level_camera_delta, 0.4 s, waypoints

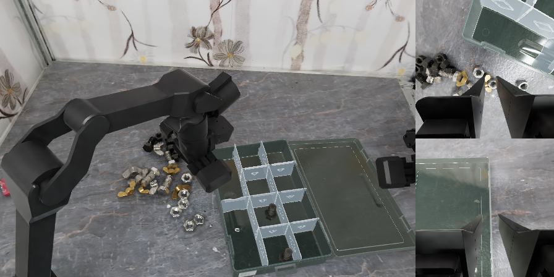R 416 636 434, -20 85 48, 98 14 16, 22. L -26 622 441, 2 99 10, 56 7 -83, 16. Camera 701, 0 76 64, 100 0 0

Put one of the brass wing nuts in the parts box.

R500500500500500500501 L343524481488474502501
